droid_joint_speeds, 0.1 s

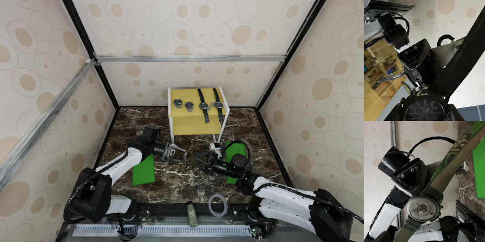R joints 46 58 17 39 -24 89, 186 -19 230, 35 94 -3, -3 -3 -100, 65. L joints -21 77 44 -10 78 -108, 205 47 228, -21 -97 -14, 84 -25 48, 44. Camera -119 53 876, 64 0 -77, 0 -100 1

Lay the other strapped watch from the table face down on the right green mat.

[0.04, 0.06, 0.02, 0.04, 0.06, -0.01, 0.30, 0.00, 0.00, 0.00, 0.00, 0.00, 0.00, 0.59]
